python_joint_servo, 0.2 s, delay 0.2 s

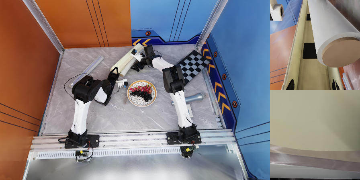R joints 18 149 117 -18 -30 -29, 574 -33 18, 39 65 -66, 85 -52 -1, 94. L joints -25 134 46 88 -10 110, 475 113 68, 97 -26 0, 9 34 -94, 51. Camera -130 -19 900, 47 0 -88, -3 -100 -1
right.servo_j([0.313, 2.602, 2.043, -0.311, -0.532, -0.509])
right.gripper.move(0.094)
left.servo_j([-0.443, 2.347, 0.812, 1.532, -0.181, 1.918])
left.gripper.move(0.051)

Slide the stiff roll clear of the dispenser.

right.gripper.move(0.095)
left.servo_j([-0.424, 2.343, 0.799, 1.520, -0.170, 1.918])
left.gripper.move(0.045)
